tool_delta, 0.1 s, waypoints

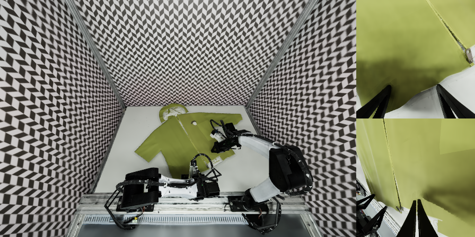R 226 752 325, -50 87 1, 82 47 32, 3. L 71 768 173, -3 83 56, 100 3 1, 85. Camera 797, -1 78 63, 100 1 0

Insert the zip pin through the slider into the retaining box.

R513509498524497495497 L513504502496505496499
